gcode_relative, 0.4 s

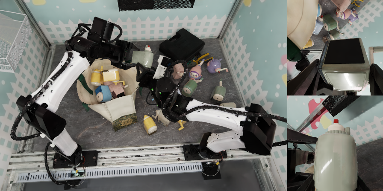R 303 -30 290, 93 36 -2, 28 -75 -60, 52. L 342 6 304, 29 -72 -63, 67 -32 67, 61. Camera -158 1 873, 49 -3 -87, -6 -100 0

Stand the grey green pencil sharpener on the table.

T1 G91 G1 X-0.3 Y1.1 Z-0.2 A-0.2 B0.1 C0.0 S11.7
T2 G91 G1 X0.4 Y0.1 Z0.4 A0.0 B0.0 C0.0 S19.9
